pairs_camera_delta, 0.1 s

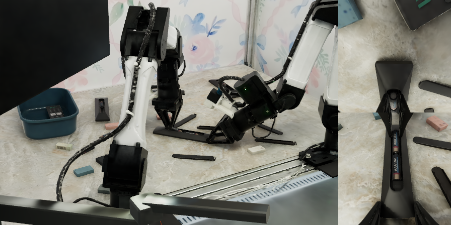R 124 67 1404, -75 45 49, 34 -37 86, 43. L 2 34 1437, 4 93 38, 34 -37 87, 10. Camera 639, 1 -92 -40

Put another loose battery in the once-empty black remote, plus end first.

R: position x=+0 y=+0 z=+0 rotation rx=+0.0 ry=+0.1 rz=+0.0 grip=-11 | L: position x=+5 y=-1 z=-3 rotation rx=-0.6 ry=+0.7 rz=-1.5 grip=+14
